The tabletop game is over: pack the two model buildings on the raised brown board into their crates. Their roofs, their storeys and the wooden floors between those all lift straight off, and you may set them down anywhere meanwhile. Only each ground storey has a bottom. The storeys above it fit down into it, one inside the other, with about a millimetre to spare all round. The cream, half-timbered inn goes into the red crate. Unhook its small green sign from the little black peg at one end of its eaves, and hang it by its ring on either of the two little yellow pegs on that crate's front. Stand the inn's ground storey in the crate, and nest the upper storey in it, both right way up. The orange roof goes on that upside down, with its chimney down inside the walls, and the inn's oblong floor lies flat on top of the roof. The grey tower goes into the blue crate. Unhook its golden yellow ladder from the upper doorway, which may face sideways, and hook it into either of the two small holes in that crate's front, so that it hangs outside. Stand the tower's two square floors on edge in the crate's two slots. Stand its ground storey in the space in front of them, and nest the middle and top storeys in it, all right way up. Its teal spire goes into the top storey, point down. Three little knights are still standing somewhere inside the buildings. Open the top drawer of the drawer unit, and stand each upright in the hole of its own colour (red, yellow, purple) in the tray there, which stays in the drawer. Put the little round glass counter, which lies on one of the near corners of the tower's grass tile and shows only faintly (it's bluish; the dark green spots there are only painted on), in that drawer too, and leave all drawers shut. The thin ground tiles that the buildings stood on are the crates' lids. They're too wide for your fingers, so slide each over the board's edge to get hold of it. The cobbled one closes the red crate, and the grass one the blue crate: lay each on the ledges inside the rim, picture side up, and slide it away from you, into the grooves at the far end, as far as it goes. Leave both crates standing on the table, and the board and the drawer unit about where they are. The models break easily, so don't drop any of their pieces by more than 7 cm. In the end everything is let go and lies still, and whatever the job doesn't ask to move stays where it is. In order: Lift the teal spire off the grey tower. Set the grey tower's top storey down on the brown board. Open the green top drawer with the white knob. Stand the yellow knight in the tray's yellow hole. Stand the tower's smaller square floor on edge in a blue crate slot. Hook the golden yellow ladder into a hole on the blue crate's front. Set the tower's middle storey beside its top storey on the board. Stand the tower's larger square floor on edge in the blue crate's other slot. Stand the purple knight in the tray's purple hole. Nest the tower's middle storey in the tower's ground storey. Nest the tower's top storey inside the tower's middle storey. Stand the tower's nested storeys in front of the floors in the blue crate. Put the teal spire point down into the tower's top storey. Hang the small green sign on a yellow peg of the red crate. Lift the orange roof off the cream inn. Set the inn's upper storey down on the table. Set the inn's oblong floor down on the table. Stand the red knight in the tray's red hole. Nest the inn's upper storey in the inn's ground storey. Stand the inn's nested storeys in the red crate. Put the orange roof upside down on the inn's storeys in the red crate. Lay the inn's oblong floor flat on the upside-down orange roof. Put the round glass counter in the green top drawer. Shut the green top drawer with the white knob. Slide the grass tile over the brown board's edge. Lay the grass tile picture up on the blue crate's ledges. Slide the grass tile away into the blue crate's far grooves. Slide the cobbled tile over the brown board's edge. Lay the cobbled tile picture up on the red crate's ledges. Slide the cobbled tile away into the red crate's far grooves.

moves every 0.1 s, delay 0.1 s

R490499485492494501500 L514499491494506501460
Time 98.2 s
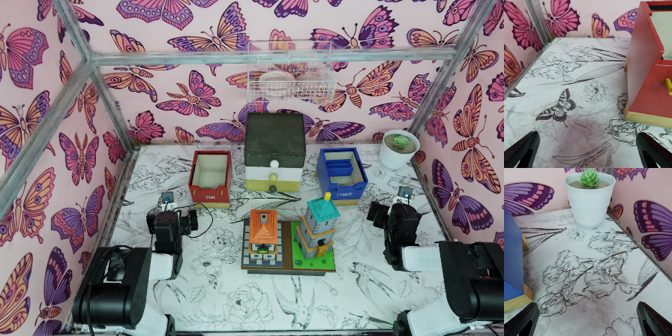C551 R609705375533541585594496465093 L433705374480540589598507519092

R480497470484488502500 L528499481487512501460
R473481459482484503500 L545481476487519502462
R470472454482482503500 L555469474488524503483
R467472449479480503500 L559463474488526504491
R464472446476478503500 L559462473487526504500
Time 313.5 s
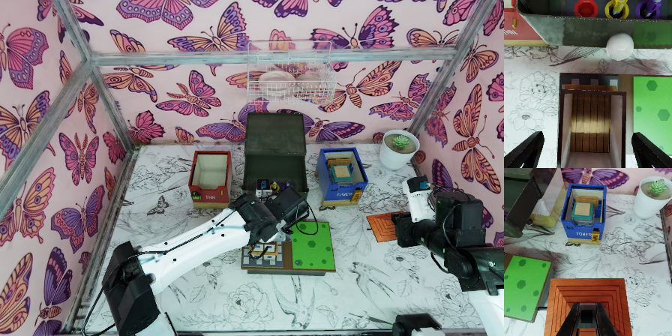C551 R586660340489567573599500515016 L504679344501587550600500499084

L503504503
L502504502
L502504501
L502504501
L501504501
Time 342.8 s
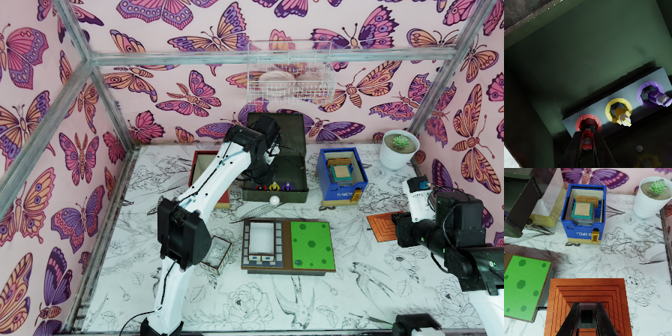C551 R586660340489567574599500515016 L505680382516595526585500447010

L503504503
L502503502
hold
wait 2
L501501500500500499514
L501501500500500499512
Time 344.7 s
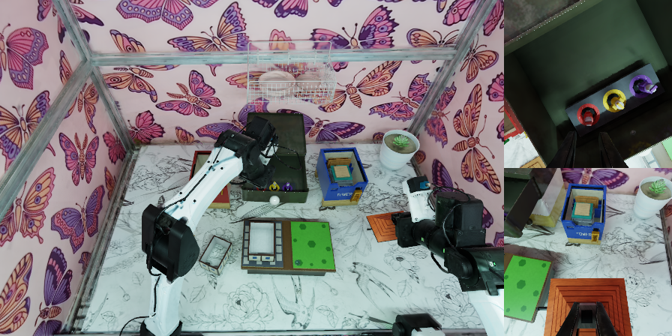C551 R586660340489567574599500515016 L502675378521592534585500448021

L456487455510495495540
L454495454510494495540
L455509455509494495540
L457519456509495496524
L463525462508496496515
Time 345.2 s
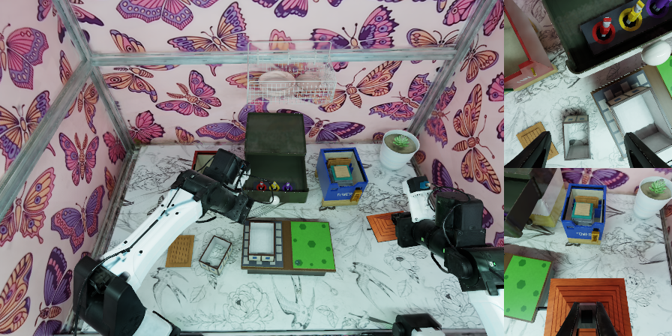C551 R586660340489567574599500515016 L483677355521589539588500453075

L467526467508496497500
L474525477508497497500
L479525482509498497500
L487527494508498497500
L494529503508500497500
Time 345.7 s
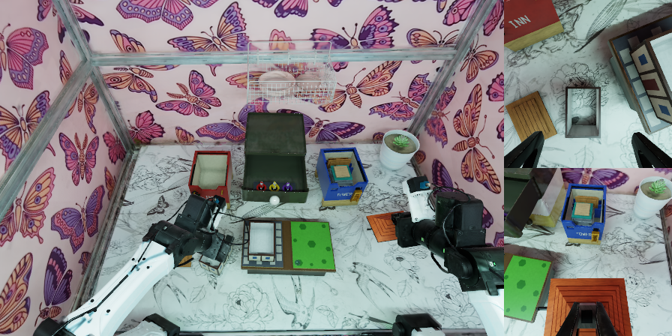C551 R586660340489567574599500515016 L470693339520588543591499459084

L499525507505501498500
L501520507503501499500
L503507507504502499500
L503500507504502499500
L502496505504502499500
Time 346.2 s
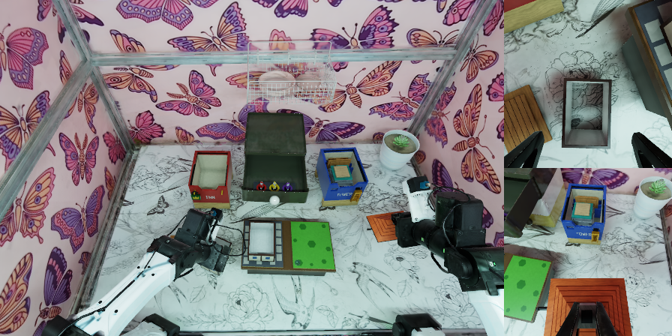C551 R586660340489567574599500515016 L468704338519588543592500460084

L501496504503502499500
L501497503503502500500
L501497502503502500500
L501498502
hold
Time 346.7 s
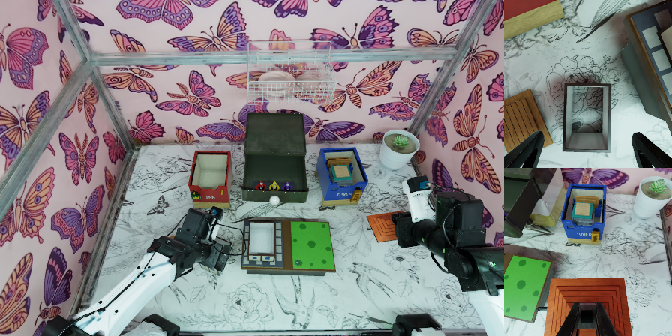C551 R586660340489567574599500515016 L468703339520587545591500459084

hold
hold
hold
hold
hold
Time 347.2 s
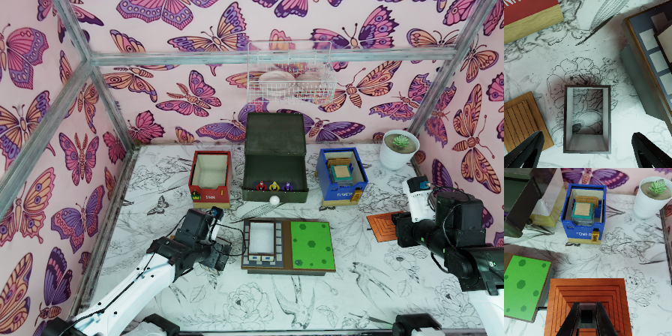C551 R586660340489567574599500515016 L468703340520586546591501458084

hold
L502508506502500498500
L505517514504500497500
L505525513503500498500
L505526512501500499500
L504519509500500499500
L502515506500500499500
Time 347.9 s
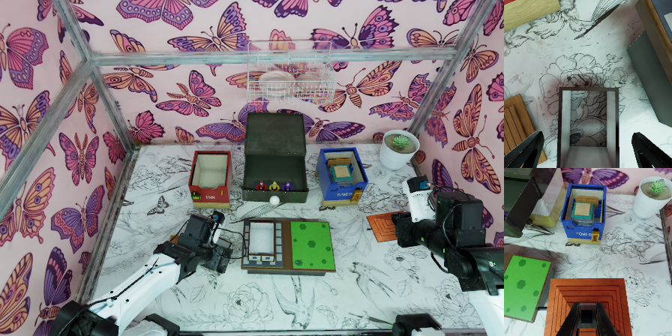C551 R586660340489567574599500515016 L469712341520586546591500459084

L502509504
L501505502
L502502502
L501502502
L501502501
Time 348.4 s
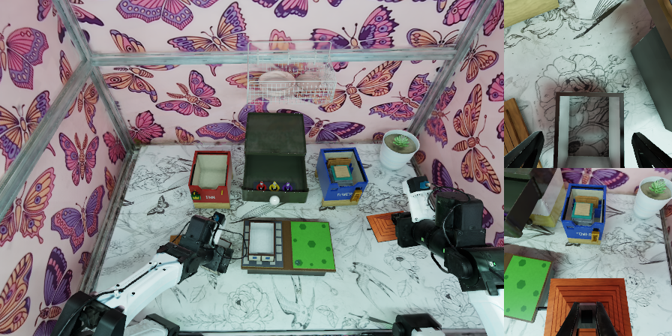C551 R586660340489567574599500515016 L469714342521586547591500459084

L501503500
L500502499
L500501500
hold
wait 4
L500500500500500500475
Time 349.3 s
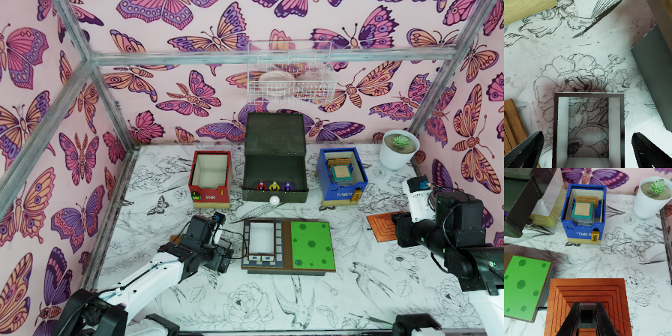C551 R586660340489567574599500515016 L469715342521586546591500459084

L500500500500500500475
L500500500500500500486
L500500500500500501494
L500500500500500501494
L500500500500500501494
L500500500500500500504
hold
L500498498
L498495497
L497486492498499502500
L496477487496498503500
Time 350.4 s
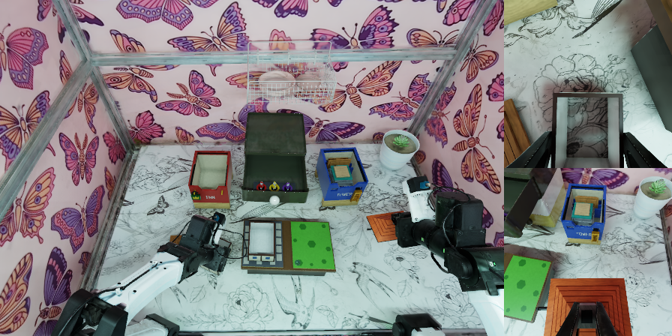C551 R586660340489567574599500515016 L469715342521586546591499459065

L498454488495496503500
L501435492497494503500
L501424495498491503500
L499425493498488504500
L502436491496483505500
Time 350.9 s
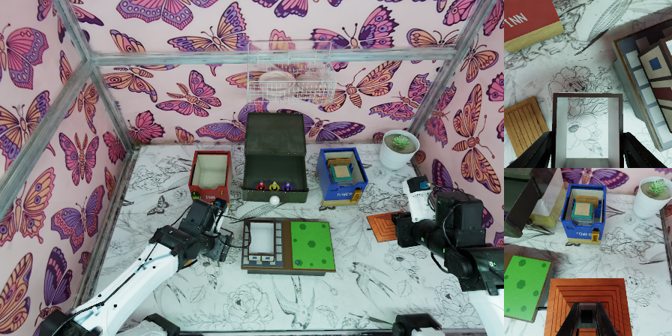C551 R586660340489567574599500515016 L472693342519587546592501461065

L507444491495479506500
L522462491494476508500
L532473492495473509500
L536487492495474509500
L532493494496475508500
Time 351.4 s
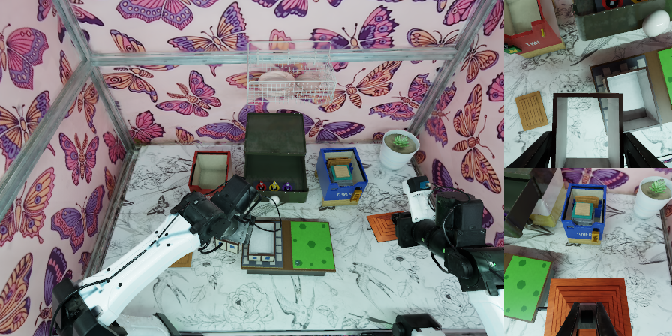C551 R586660340489567574599500515016 L487673341507589545597505475065

L522495496498478507500
L517494498500482506500
L514499500501486504500
L513504503502489503500
L507512504502492503500
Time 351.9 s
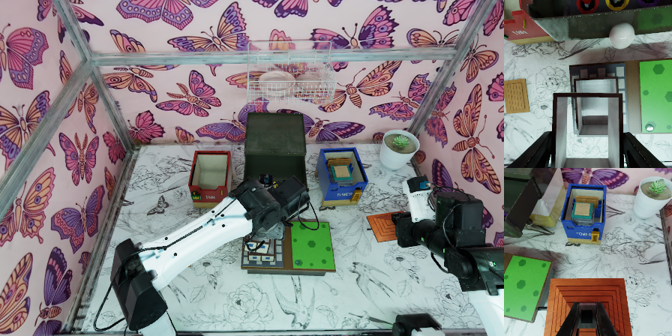C551 R586660340489567574599500515016 L502674341495591541599509491065

L503515506503495503500
L498513505503496503500
L494513504502496504500
L493508503502496504500
L493504503502497503500
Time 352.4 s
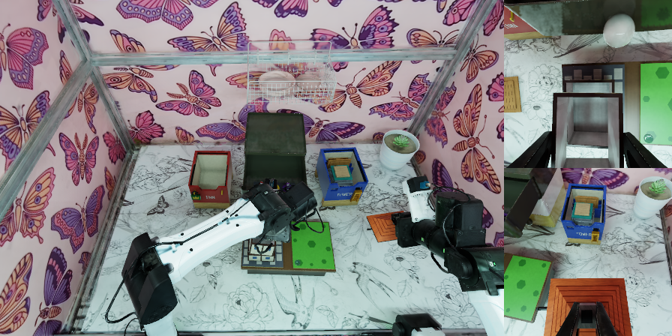C551 R586660340489567574599500515016 L505680342492591540599511494065

L493501502502497503500
L493500502502497503500
L492499501502497503500
L492500501502497503500
L493500501502498503500
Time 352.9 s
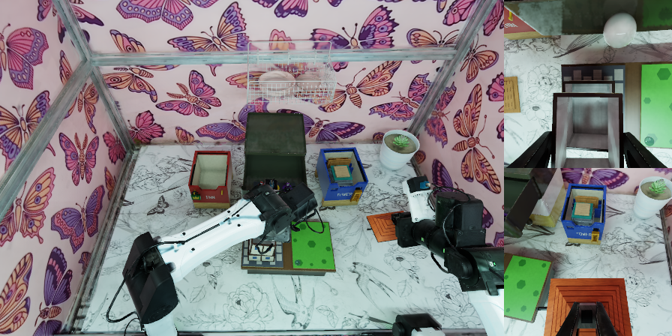C551 R586660340489567574599500515016 L505680342492591540599511495065

L494500500501498502500
L496499500
L497499499
hold
hold
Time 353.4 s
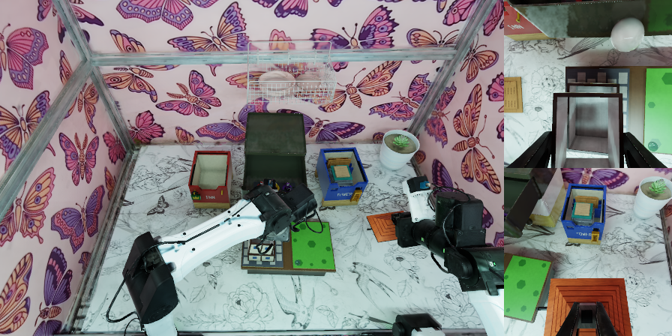C551 R586660340489567574599500515016 L504681343490590542599512498065

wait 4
L505500504501501499500
L509502509
L513503512502502498500
L516505515503502497500
L516504514505502494500
L514504512506502492500
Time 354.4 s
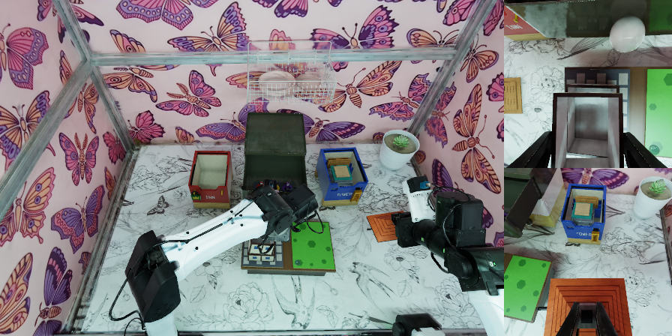C551 R586660340489567574599500515016 L505682344490590542599513497065

L509506508506502492500
L506503506506502490500
L506496506507502489500
L506494506508502488500
L505499506507502490500
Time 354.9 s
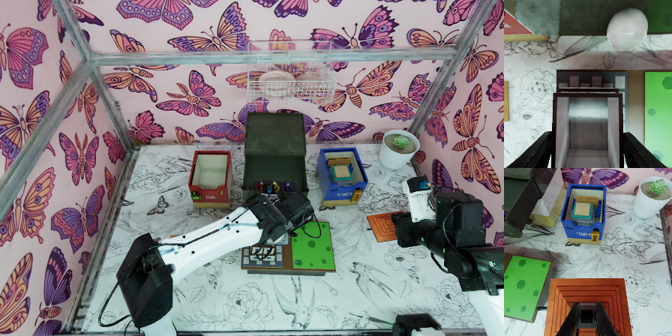C551 R586660340489567574599500515016 L505686344495589546600507497065

L504502504506502491500
L503503504504502494500
L502502502503501495500
L503499503502501496500
L503496504502501496500
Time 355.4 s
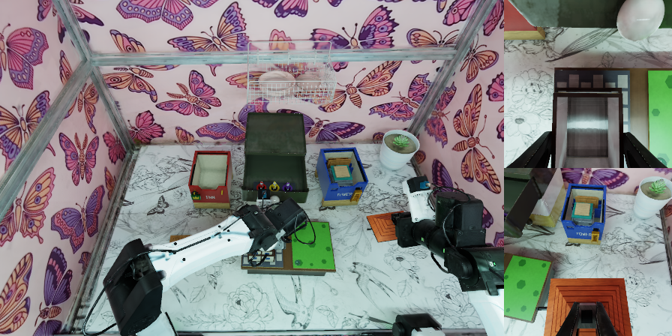C551 R586660340489567574599500515016 L503690343499587549600503497065

L504494505502501496500
L504494505502501496500
L505494504502501497500
L505494504502502497500
L505494504501502497500
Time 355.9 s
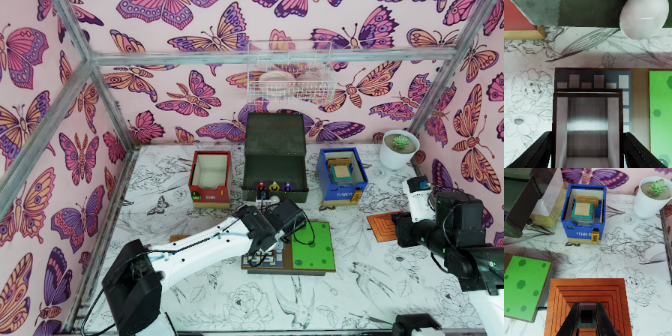C551 R586660340489567574599500515016 L503690343500587549600502497065

L504495503501501497500
L503497502
L504498501
L503499500
L502499500
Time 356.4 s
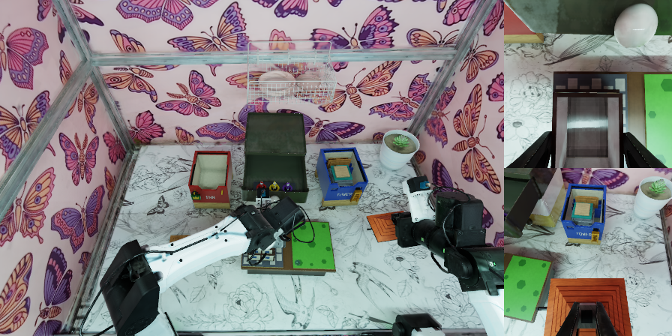C551 R586660340489567574599500515016 L504689344502586550600500497065

L502500500
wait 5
L501502500
L502505501
L501507500
L500509499
